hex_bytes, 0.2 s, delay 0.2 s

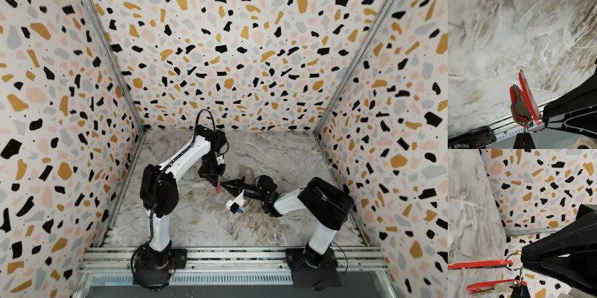R 16 717 402, -96 4 28, 0 -99 12, 2. L -18 703 398, 18 95 -27, 94 -24 -24, 2. Camera 874, 2 76 64, 100 -3 0

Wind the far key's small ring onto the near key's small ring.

7FA7F7800800800800FFF800800800800800800FFF
